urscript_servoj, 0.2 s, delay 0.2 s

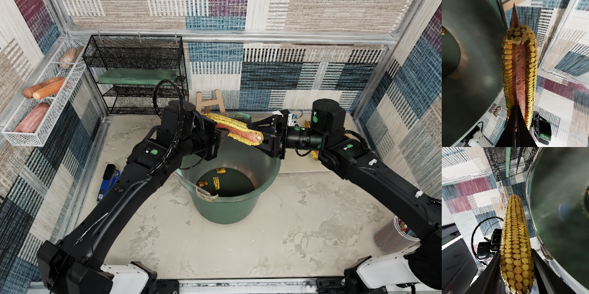R joints 29 80 72 -6 -45 91, 313 -4 353, 26 95 -17, -25 -10 -96, 47. L joints -29 73 77 -29 17 -96, 330 70 346, 62 -67 -41, 44 -13 89, 0. Camera -147 94 885, 62 -2 -79, -2 -100 1
servoj([0.5024, 1.4041, 1.2618, -0.1048, -0.7927, 1.5813]) # right
rq_move(127) # right
servoj([-0.5030, 1.2797, 1.3481, -0.4994, 0.2898, -1.6680]) # left
rq_move(255) # left

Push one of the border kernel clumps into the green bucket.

servoj([0.4970, 1.4023, 1.2572, -0.0947, -0.7619, 1.5830]) # right
rq_move(248) # right
servoj([-0.5034, 1.2688, 1.3255, -0.4338, 0.2643, -1.6915]) # left
